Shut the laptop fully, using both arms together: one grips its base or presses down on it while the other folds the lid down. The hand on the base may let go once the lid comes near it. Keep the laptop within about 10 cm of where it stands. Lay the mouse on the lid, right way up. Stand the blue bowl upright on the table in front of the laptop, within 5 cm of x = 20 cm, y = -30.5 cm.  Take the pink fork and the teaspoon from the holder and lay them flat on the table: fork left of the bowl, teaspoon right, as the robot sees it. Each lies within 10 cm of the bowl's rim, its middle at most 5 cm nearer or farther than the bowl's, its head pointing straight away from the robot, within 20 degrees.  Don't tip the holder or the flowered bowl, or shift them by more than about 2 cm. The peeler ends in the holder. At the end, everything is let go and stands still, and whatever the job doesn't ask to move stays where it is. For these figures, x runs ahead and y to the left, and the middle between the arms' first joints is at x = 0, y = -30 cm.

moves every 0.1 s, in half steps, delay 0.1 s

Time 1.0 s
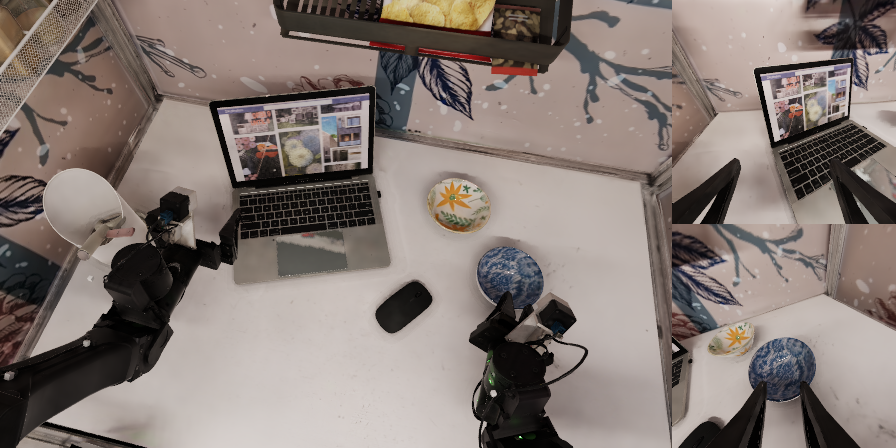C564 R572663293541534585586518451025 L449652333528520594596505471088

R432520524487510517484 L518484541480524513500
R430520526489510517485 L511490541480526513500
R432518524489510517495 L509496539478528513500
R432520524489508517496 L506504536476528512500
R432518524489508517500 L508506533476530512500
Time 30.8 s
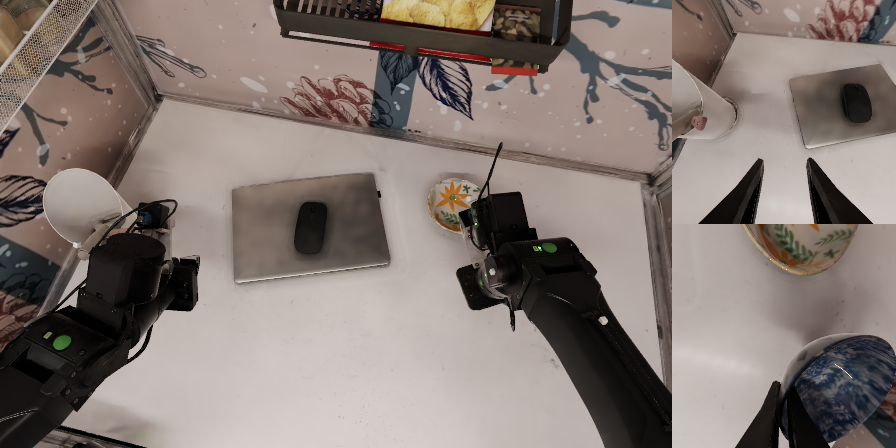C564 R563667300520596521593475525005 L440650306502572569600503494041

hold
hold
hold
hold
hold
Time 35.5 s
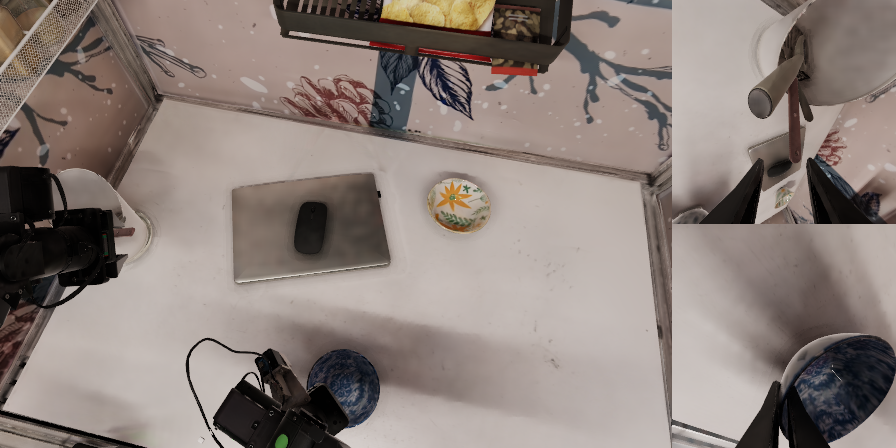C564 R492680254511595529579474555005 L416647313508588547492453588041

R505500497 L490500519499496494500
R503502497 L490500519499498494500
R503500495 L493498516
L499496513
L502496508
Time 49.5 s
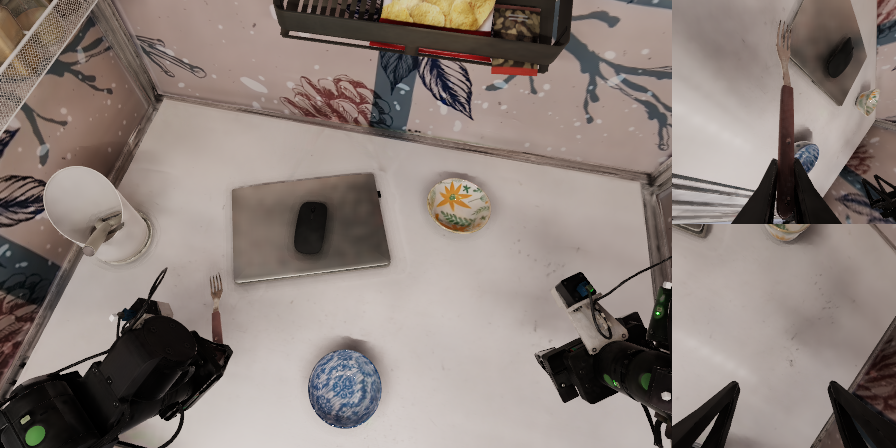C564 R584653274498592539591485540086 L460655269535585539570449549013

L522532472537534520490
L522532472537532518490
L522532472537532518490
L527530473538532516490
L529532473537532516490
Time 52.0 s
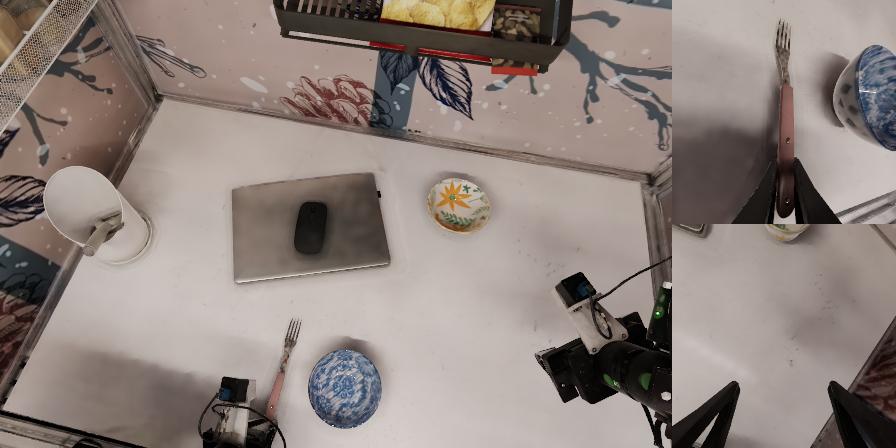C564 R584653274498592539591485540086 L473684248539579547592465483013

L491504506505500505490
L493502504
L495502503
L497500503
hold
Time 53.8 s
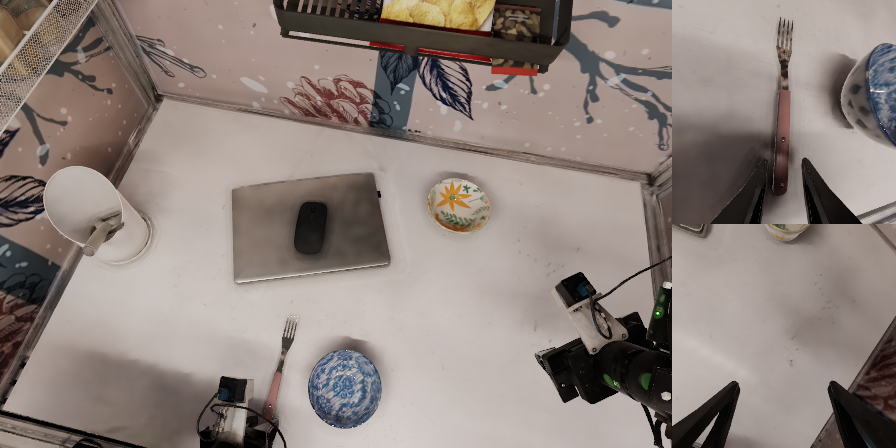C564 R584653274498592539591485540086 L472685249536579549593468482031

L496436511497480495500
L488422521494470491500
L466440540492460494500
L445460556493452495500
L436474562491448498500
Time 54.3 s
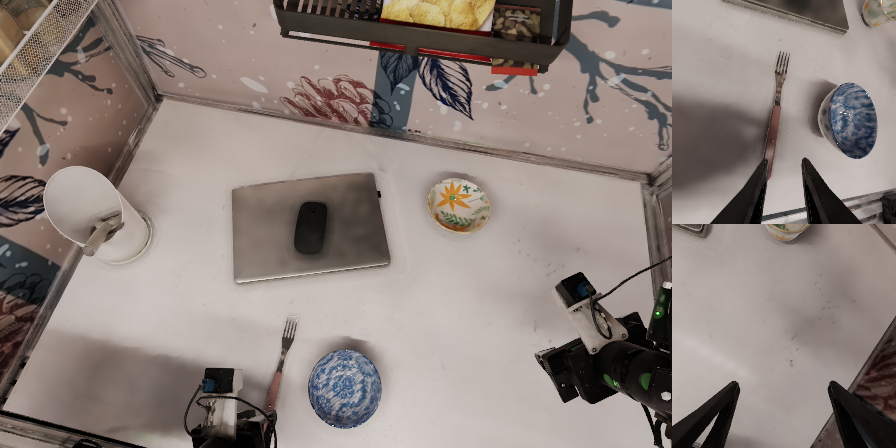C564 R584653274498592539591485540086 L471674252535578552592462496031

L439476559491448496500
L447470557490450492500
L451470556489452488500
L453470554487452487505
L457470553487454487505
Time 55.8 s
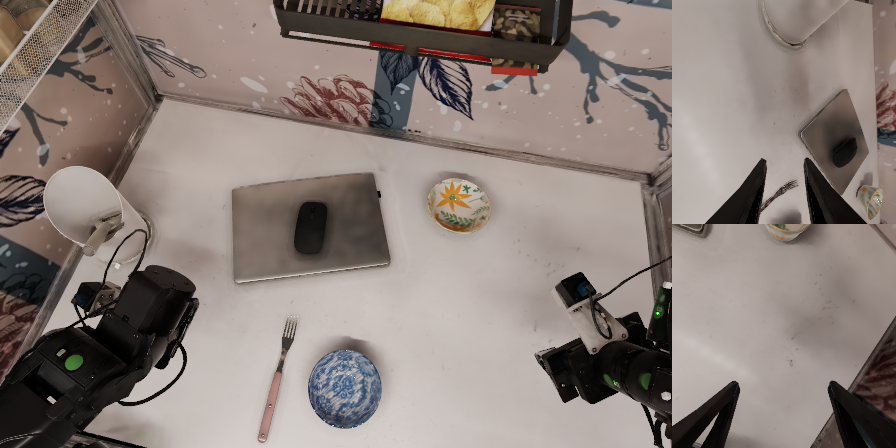C564 R584653274498592539591485540086 L437659291490586550541458581036

L461474556490452482500
L461476554490452484500
L461474554490450484500
L461476552490450484500
L459478552490448484500
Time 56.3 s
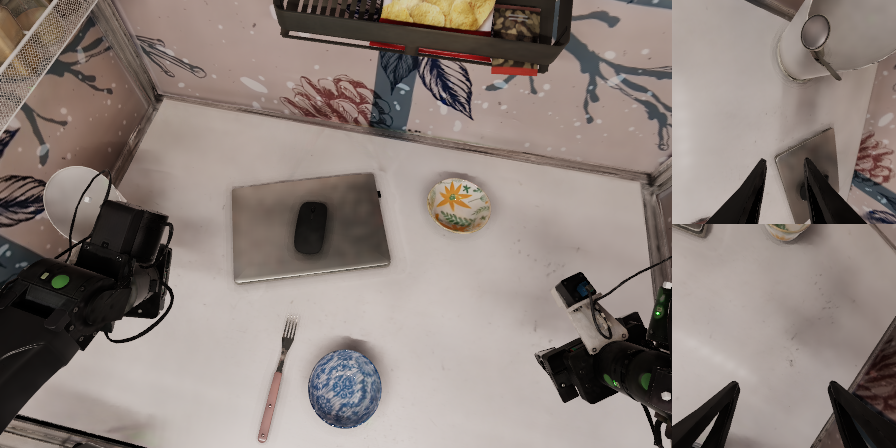C564 R584653274498592539591485540086 L427653304481589541509460591036

L458480550488448484500
L459486546489454486500
L461492537489462488500
L466500524491470488500
L473504518491478490500
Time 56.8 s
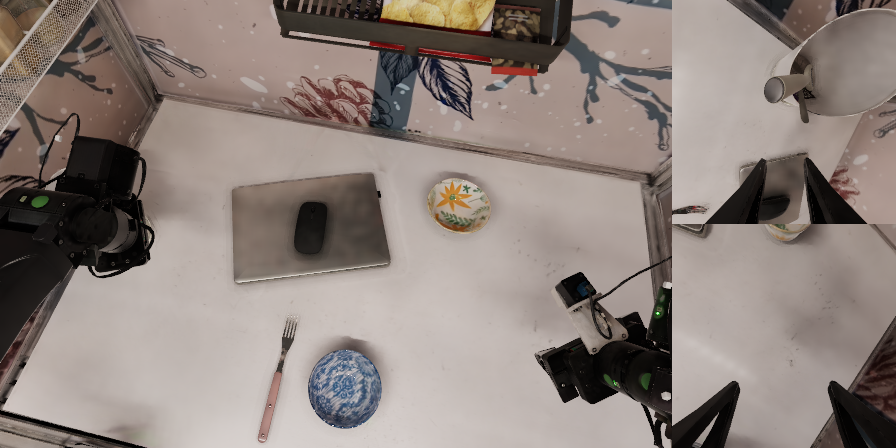C564 R584653274498592539591485540086 L418649316476592532480463591036

L479508515494486491500
L485508514494490493500
L489508513497494495500
L491506514497494495500
L491504514497496495500
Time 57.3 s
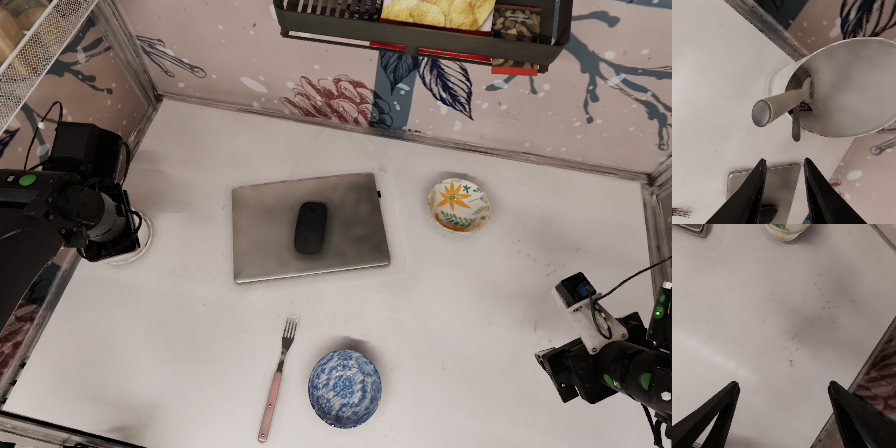C564 R584653274498592539591485540086 L413650318475593528471466589036

L489504515497496495500
L489506515497496495500
L494506510
L499506506
L503504503
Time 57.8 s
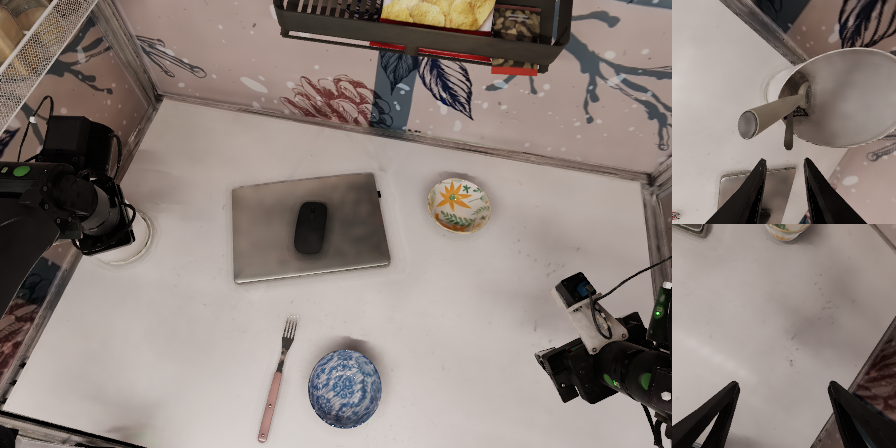C564 R584653274498592539591485540086 L410651321476593527468466589036

L503502503
L503502503
L503502503
L503502503
hold
hold
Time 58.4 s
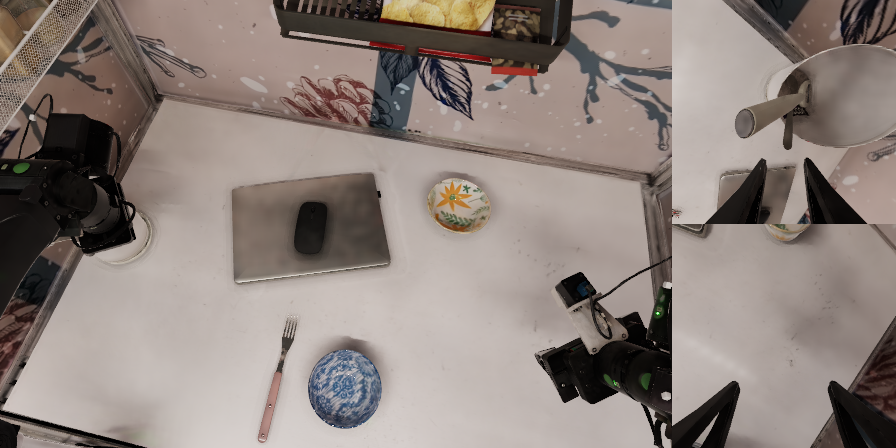C564 R584653274498592539591485540086 L410651321477594526468467589036

hold
hold
hold
L497502503501506506500
L495504505502512510500
L494508508503520514500
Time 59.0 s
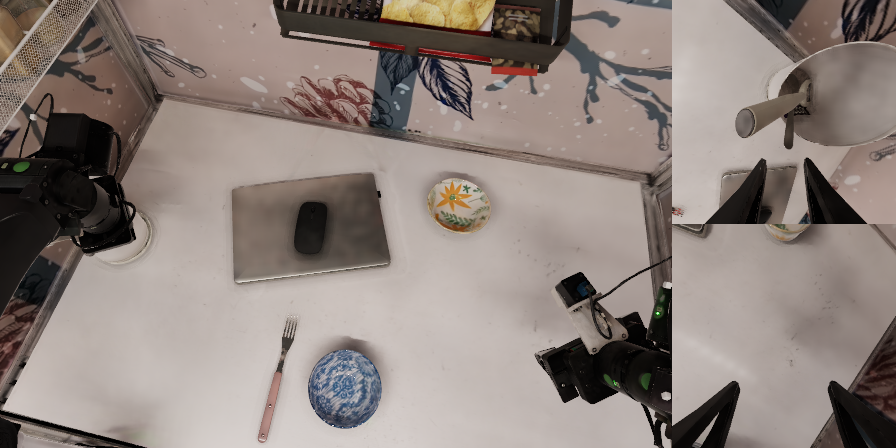C564 R584653274498592539591485540086 L411651321477594526469468590036

L494514510504526518500
L492520510504520516500
L490516510507510511500
L491508512508504506500
L490510510508500506500
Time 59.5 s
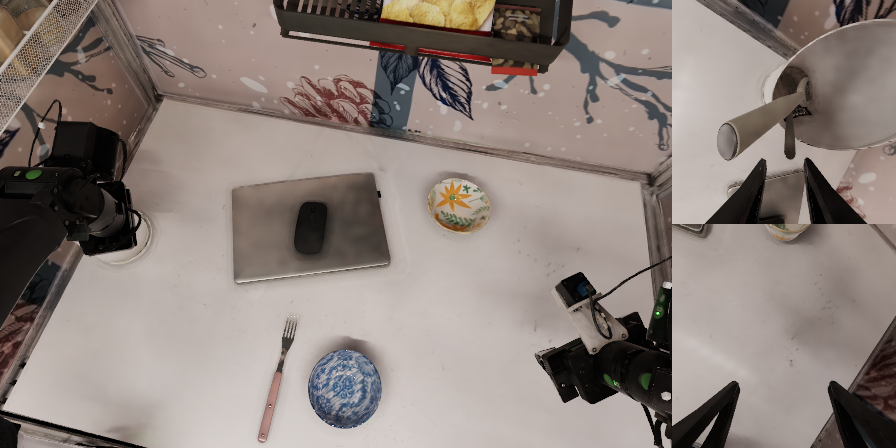C564 R584653274498592539591485540086 L410655322476593527481468593036

L492512508505500505500
L491514504503498505500
L489514505503498505500
L489518505
L488516503
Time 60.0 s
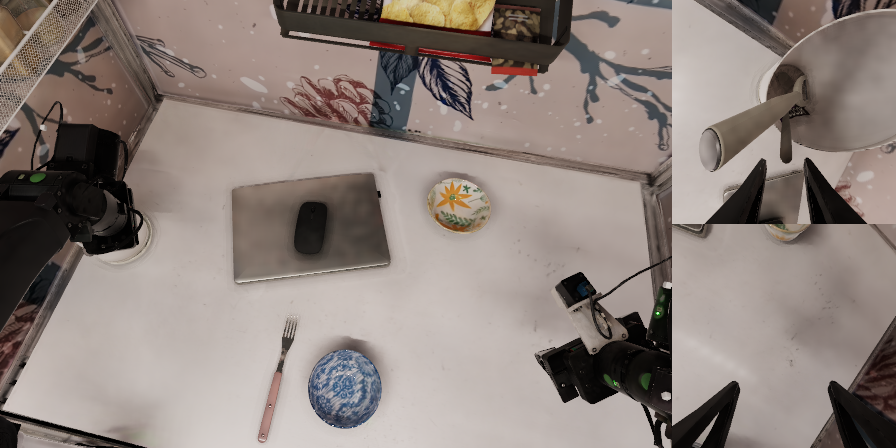C564 R584653274498592539591485540086 L410656323476593529481466592036

L490514502
L492510502
L492510500
L491510498
L491510498
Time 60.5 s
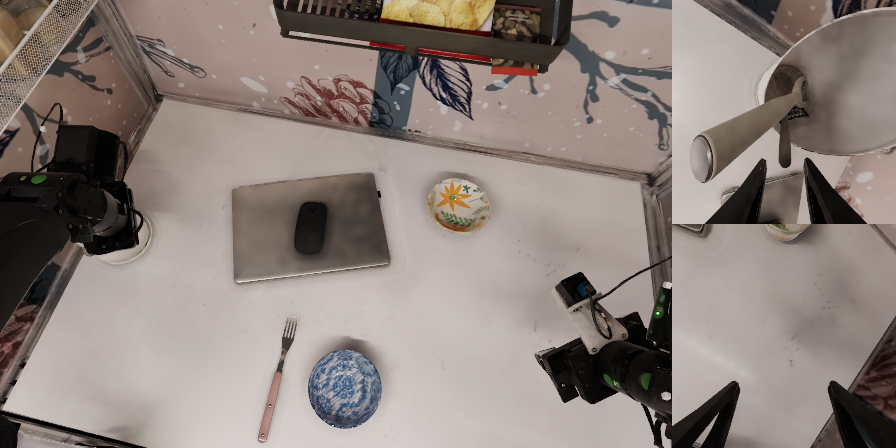C564 R584653274498592539591485540086 L409657324476592530481465592036

L493508497
L494502501
hold
hold
hold
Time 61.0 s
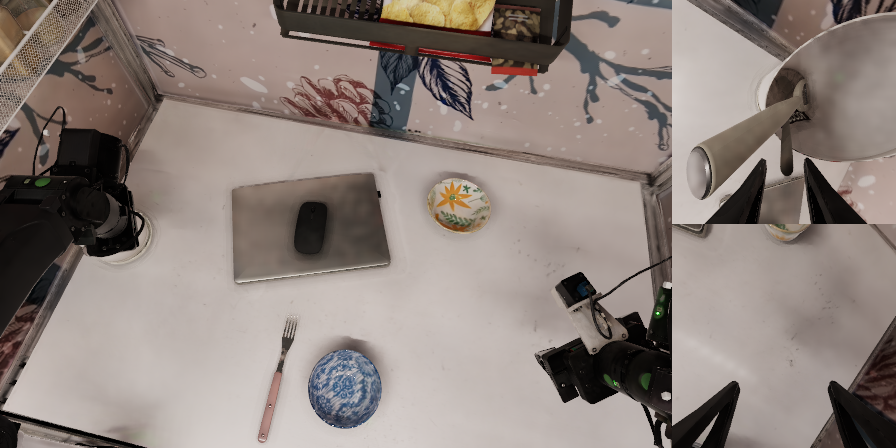C564 R584653274498592539591485540086 L408658324474592530481465592036

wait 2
L500504500
L500508502
L500506502500500500489
L500506502500500500489
L500504502500500500494
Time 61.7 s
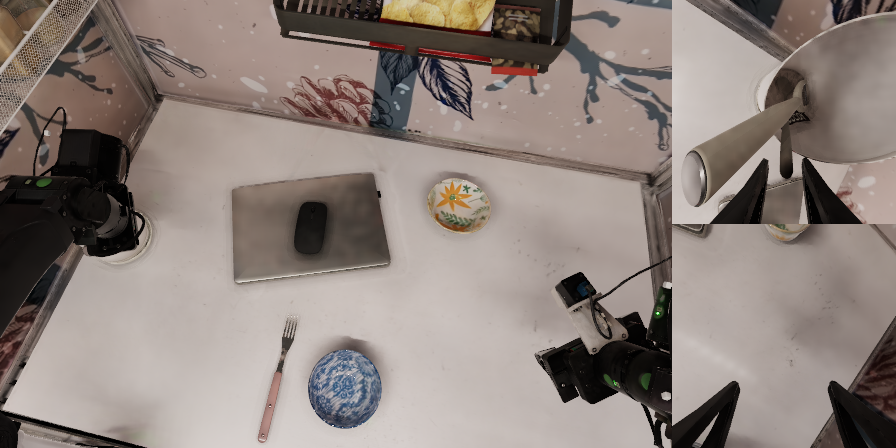C564 R584653274498592539591485540086 L408659324474592530481465592029

hold
hold
hold
L500502500498500498474
L500500500498500498474
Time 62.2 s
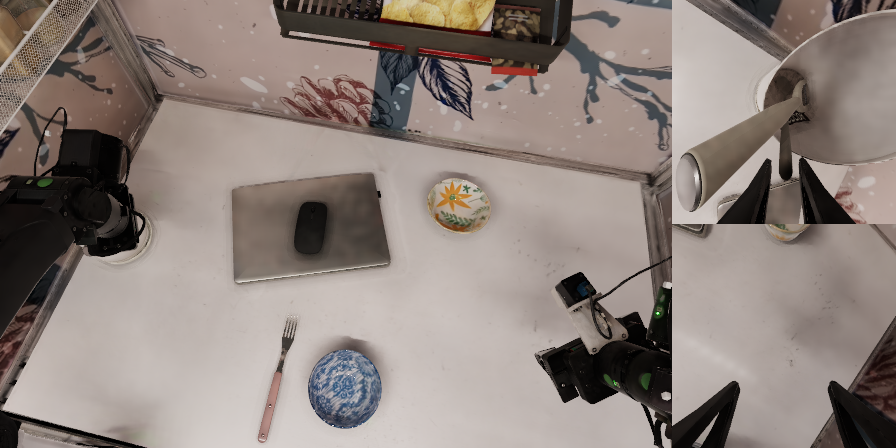C564 R584653274498592539591485540086 L408659324474592530481464592019

L500500500500500498489
L502500500500500498489
L502500500500500498489
L506492501496500493490
L513486501493498485490
L515478505491498477490
L521474503489496472490
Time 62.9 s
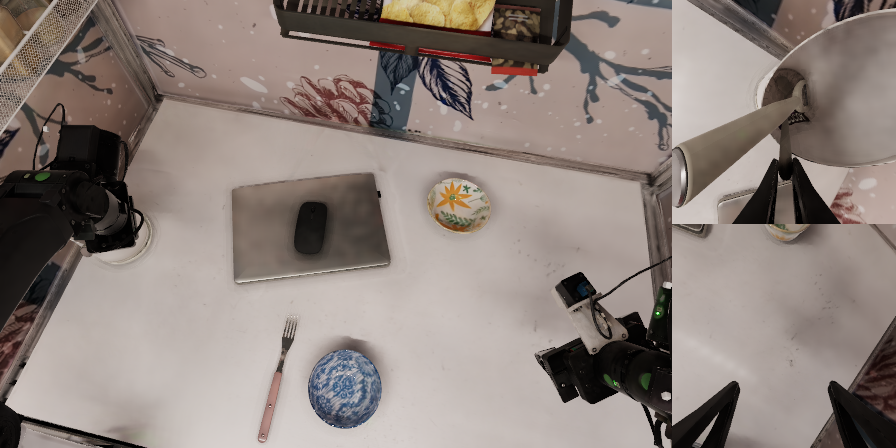C564 R584653274498592539591485540086 L408658325476593528480467592012

L523468501491496467490
L524466499492494463490
L522462497496492462490
L521462493495490460490
L521462491498488464490
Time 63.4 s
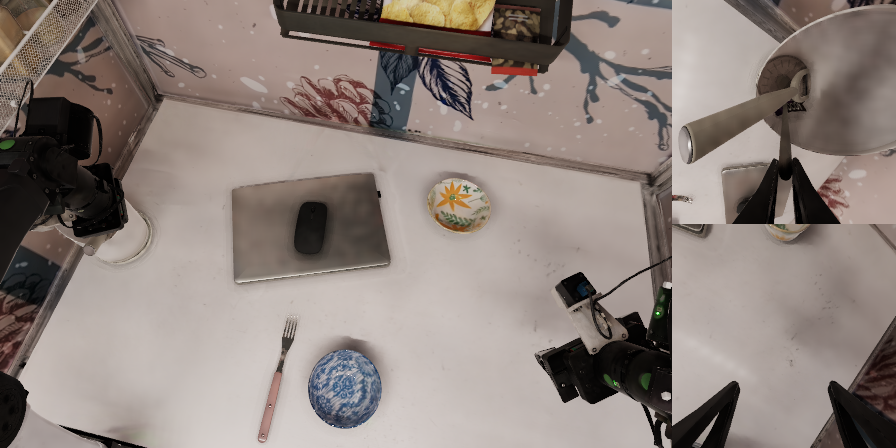C564 R584653274498592539591485540086 L409653327492597523472475593012

L521460491499488467490
L522458489504486472490
L523456491507484478490
L524454490511486487490
L525442492519488494490
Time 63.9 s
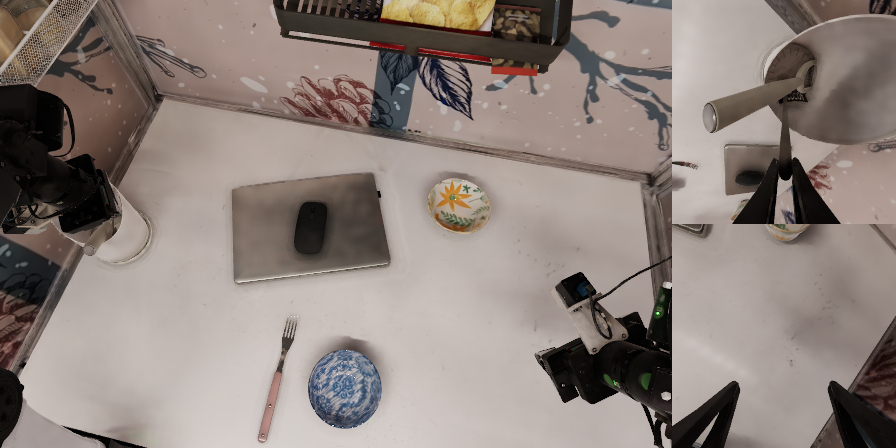C564 R584653274498592539591485540086 L410648327504597523462480590012

L527430492524492499490
L530426489525496503490
L534434488524500507490
L532440489521502510490
L530442487519504510490
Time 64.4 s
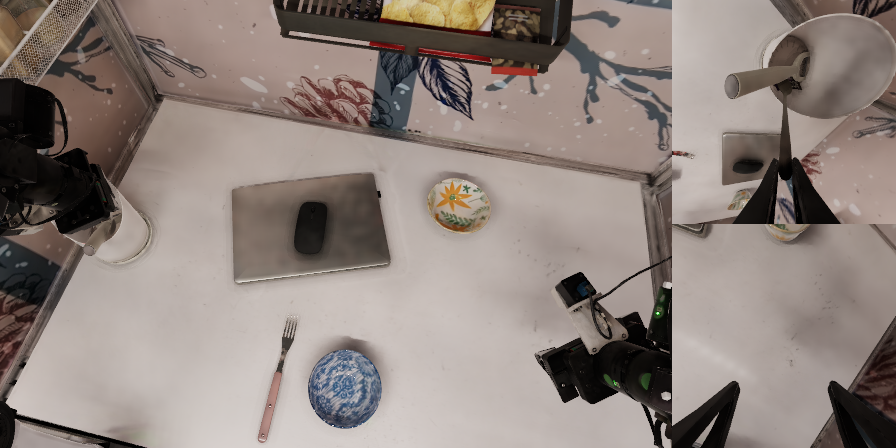C564 R584653274498592539591485540086 L414639325502595532460471587012

L528440488519506510490
L527436486518506508490
L531432483518508508490
L535424482518510506490
L541420481518510506490
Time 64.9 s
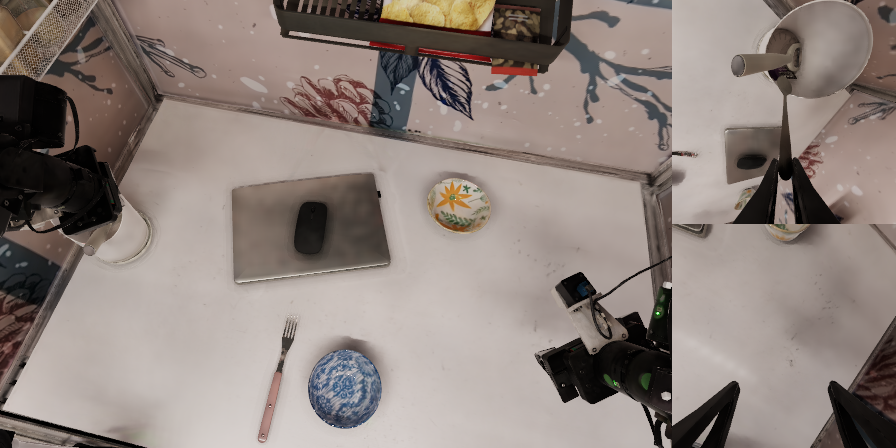C564 R584653274498592539591485540086 L419633323499593538467464587012

L529434483515506503490
L517454484513502501490
L505468487508500500490
L504472489508500500490
L504474491508500500490
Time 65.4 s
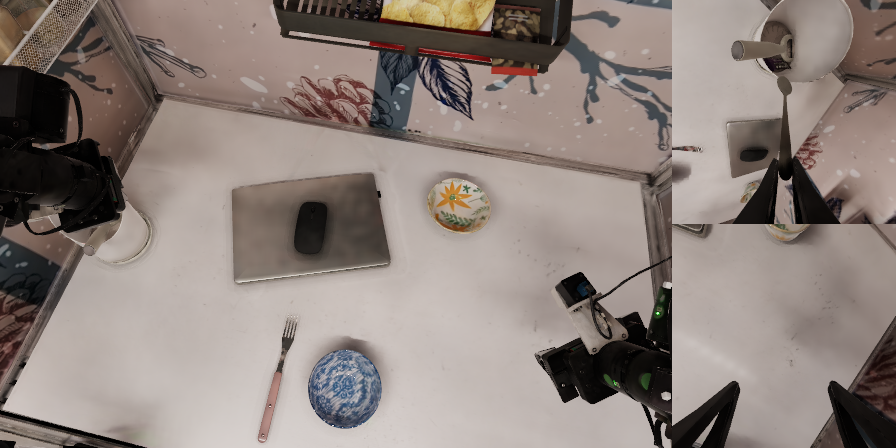C564 R584653274498592539591485540086 L423627322499591541471461587012

L505472493508500500490
L505474495508500500490
L505480497506500499490
L504490499
hold
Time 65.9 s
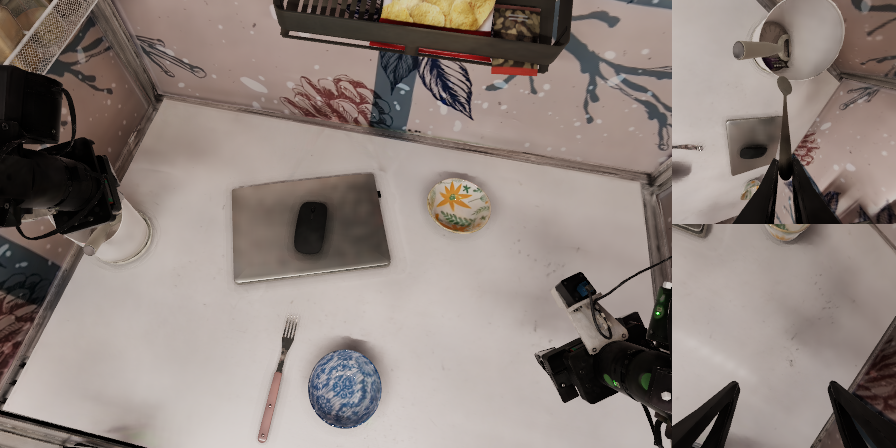C564 R584653274498592539591485540086 L423624321499590544472458586012

hold
hold
L514502480503506503490
L528502461506510507490
L547512446509518512490
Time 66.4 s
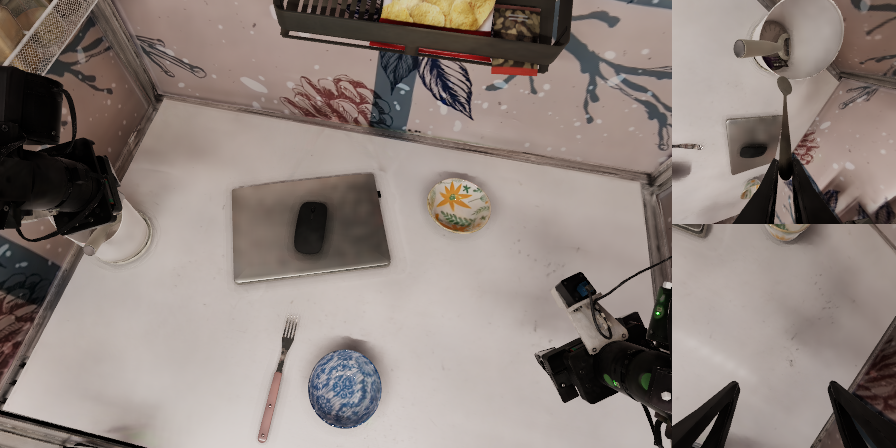C564 R584653274498592539591485540086 L425623319499590544473457586012

L556516446514522515490
L551522462514522515490
L551528472514522517490
L552530476517522519490
L556532475517522519490
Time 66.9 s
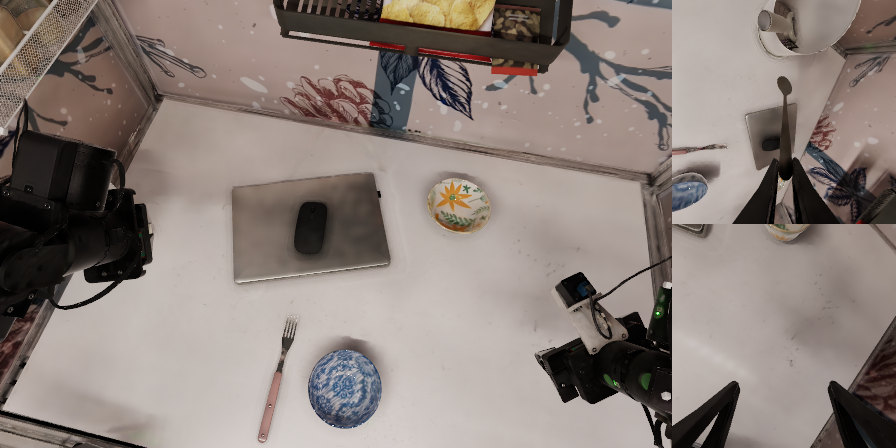C564 R584653274498592539591485540086 L437626307500587550492450586012

L556528475519522520490
L556526477519520520490
L552526478519518518490
L554528475519518518490
L553530474519520520490
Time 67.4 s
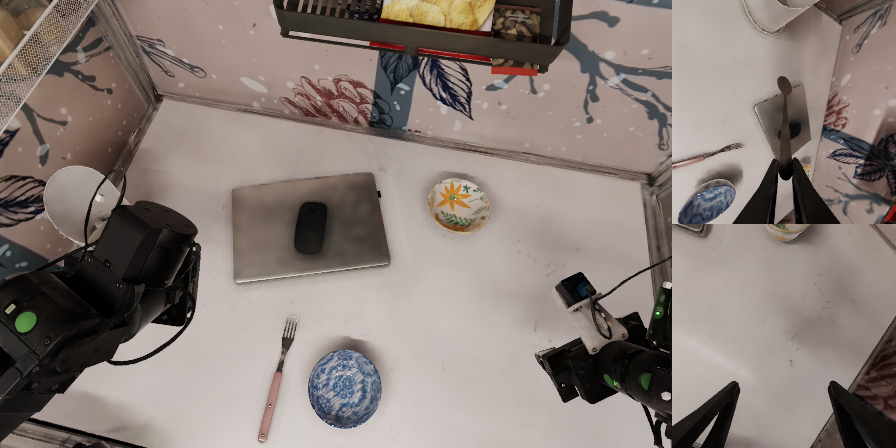C564 R584653274498592539591485540086 L451632298501582557516444581012

L553528474519520518490
L553528474519518518490
L555528473520518518490
L553528474519518518490
L553532474519518520490
